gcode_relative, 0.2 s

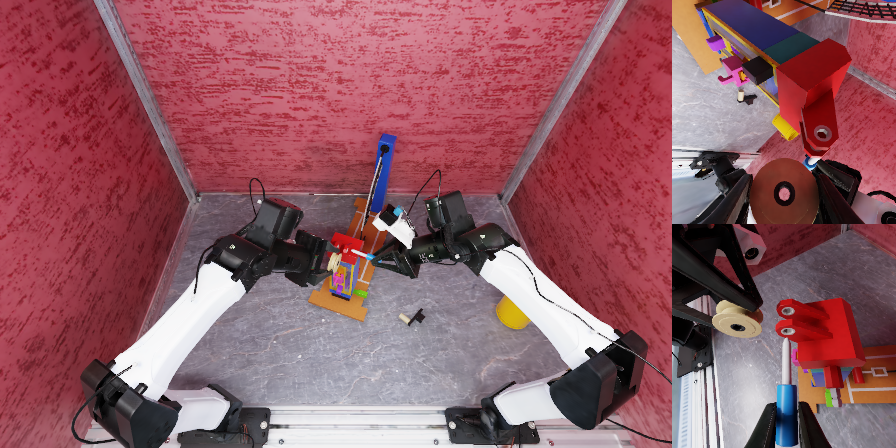R 281 -40 278, 16 80 -58, 91 -35 -23, 13. L 271 67 286, 34 -68 -65, 69 -28 66, 44. Camera -127 61 893, 64 -1 -77, 0 -100 1

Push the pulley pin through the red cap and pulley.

T1 G91 G1 X-0.2 Y0.9 Z0.6 A0.0 B0.0 C0.0 S0.0
T2 G91 G1 X-1.0 Y-1.4 Z-0.6 A0.2 B0.3 C0.0 S0.0
